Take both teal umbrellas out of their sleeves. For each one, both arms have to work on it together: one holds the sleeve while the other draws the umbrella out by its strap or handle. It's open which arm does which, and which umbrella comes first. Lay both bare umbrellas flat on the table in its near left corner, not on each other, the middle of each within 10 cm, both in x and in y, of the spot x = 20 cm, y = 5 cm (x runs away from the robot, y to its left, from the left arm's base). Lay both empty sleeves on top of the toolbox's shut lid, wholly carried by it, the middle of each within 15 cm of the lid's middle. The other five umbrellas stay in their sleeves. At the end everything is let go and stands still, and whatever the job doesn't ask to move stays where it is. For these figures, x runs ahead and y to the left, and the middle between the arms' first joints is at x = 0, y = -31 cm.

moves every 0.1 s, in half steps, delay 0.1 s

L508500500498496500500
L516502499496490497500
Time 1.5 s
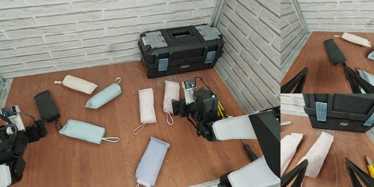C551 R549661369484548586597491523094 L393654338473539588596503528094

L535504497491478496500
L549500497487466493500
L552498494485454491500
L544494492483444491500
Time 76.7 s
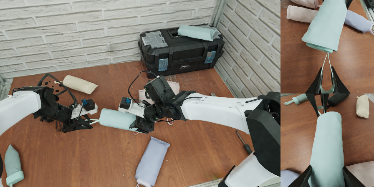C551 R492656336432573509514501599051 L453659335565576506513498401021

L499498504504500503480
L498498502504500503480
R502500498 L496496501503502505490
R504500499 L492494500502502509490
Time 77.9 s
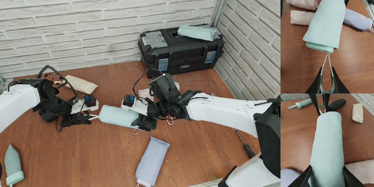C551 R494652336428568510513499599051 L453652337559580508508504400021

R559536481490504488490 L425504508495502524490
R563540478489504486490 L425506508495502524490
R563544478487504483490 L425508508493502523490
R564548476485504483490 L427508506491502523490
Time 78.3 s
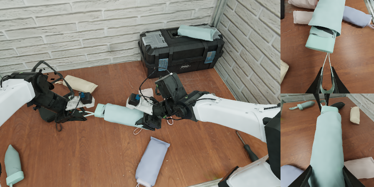C551 R497650336426566512512497599051 L449648338556582508505507400021

R566550474485504483490 L425508508491502523490
R567552470483504480490 L425506508492502521490
R567554470483506480490 L423504507492500521490
R569554469481506480490 L421502507494500521490
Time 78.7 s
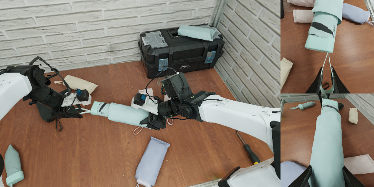C551 R501649336425565512512495599051 L446646339554584506501506400021

R572558467481506480490 L419498507493498523490
R574560468480506480490 L417496506493498523490
R572560465480506480490 L417494506493496523490
R570562465478506477490 L420494505493494523490
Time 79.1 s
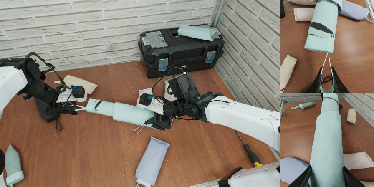C551 R506648336425564513512494599051 L441642341550586505498507400020

R562560465478504479490 L429498500492494519490
R550554465481502482490 L454496497492498511490
R540550463483500484490 L479492494491502502490
R536546462482498486490 L487490495492502498490
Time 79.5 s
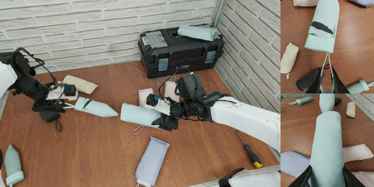C551 R512650336428567514515495599051 L431640342538592507501507400020

R536544464482498488490 L486488497494500497490
R531544465482500488490 L488494498495500495490
R530542463482498490490 L488494498495500495490
R528540461482498490490 L490494498495500495490
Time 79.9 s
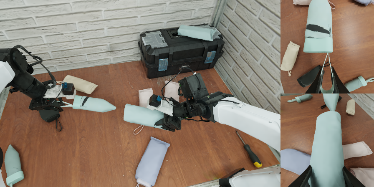C551 R515651336429569515515495599051 L429638342536593507500507400020

R526540462482498490490 L492494500495500495490
R520540461481498492490 L494498499493500495490
R518540463481498492490 L496502499493500493490
R516540462481498492490 L496504497493500493490
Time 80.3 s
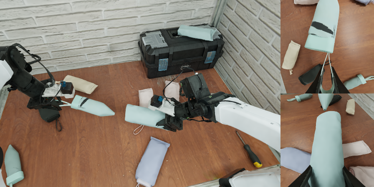C551 R516651336429569515515494599051 L428637342535593507500507400020

R515540464481498492490 L496504497493500493490
R514532470483498493490 L496504499493500493490
R508520479489500496490 L498502500495500493490
R504512491494500499490 L504500499497500493490
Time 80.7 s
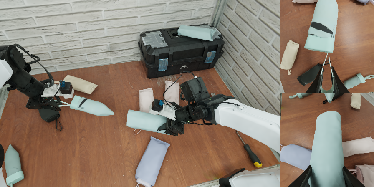C551 R518654332431572510514500599050 L427638342536593505500505400020

R501508494 L509496498499500494490
L510494500501500494490
L508496502
L504498501
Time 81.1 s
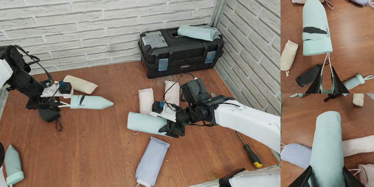C551 R518655331431572509514502599050 L428638342538593504500504400020

hold
hold
hold
hold
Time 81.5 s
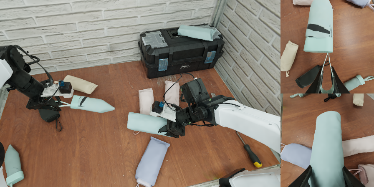C551 R518655331431572509514502599050 L428638342539592504500504400020

hold
hold
hold
hold
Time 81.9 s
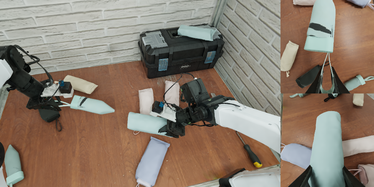C551 R518655331431572509514502599050 L428638342538592504500504400020

hold
hold
L500496500
L500496500
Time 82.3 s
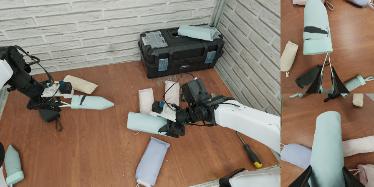C551 R518655331431572509514501599050 L428638342539592504500504400020

L500496500
L500496500
hold
L500496500
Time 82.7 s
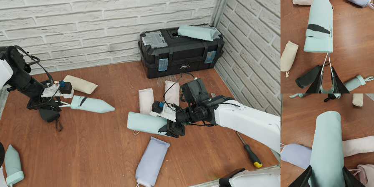C551 R518655331431572509514501599050 L428638342539592504500504400020

hold
L500496500
hold
hold
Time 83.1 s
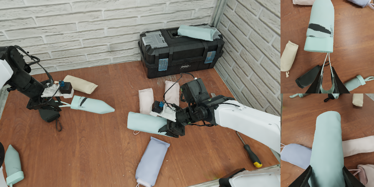C551 R518655331431572509514501599050 L428638342539592504500504400020

hold
hold
hold
hold
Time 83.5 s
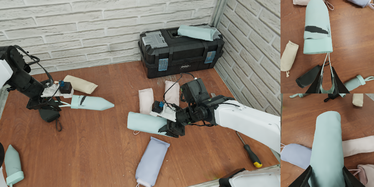C551 R518655331431572509514501599050 L428638342538592504500505400020

hold
hold
hold
hold
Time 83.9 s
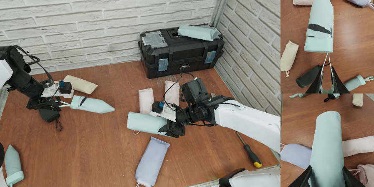C551 R518655331431572509514501599050 L428638342538592504500505400020

hold
hold
hold
hold
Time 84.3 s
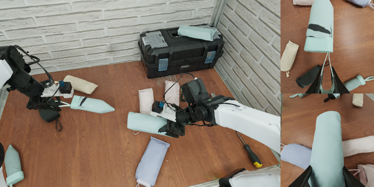C551 R518655331431572509514501599050 L428638342538592504500505400020

hold
hold
hold
hold
